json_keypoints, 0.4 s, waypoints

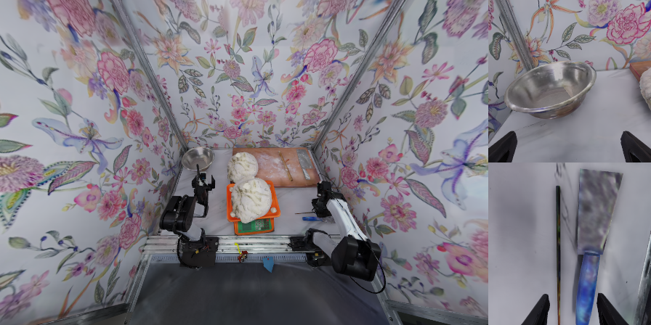R 155 -383 79, 5 -26 -96, -99 -10 -3, 44. L 368 323 131, 98 16 -9, 14 -97 -20, 93. Camera -127 59 893, 63 0 -78, 0 -100 0
{"right": {"points": [148.6, -352.0, 194.6, 187.0, -379.9, 79.8, 123.0, -386.2, 77.9]}, "left": {"points": [250.6, 303.9, 141.6, 376.5, 268.6, 119.5, 360.4, 378.4, 141.7]}}

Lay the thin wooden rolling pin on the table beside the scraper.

{"right": {"points": [247.6, -321.4, 219.4, 298.4, -320.7, 104.3, 238.4, -367.2, 102.6]}, "left": {"points": [250.6, 304.0, 141.7, 376.6, 268.6, 119.6, 360.4, 378.4, 141.9]}}
